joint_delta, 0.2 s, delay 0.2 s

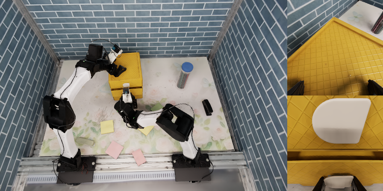R joints 58 114 60 26 50 22, 362 34 117, 95 8 -31, 8 -100 1, 37. L joints -18 113 102 -31 24 21, 496 75 237, 52 -60 -61, -76 -65 -1, 92. Camera -144 -44 986, 50 -2 -87, -3 -100 0

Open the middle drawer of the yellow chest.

R615418411382616640493 L500502484461489512501
